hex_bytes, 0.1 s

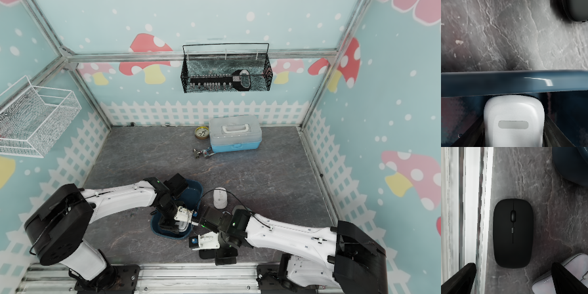R -4 731 141, -24 97 -3, -12 0 99, 84. L -166 776 229, 21 96 -18, -22 -14 -97, 55. Camera 797, 0 78 63, 100 0 0

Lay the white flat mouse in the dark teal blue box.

800800800800800800188800800800800800800D5C
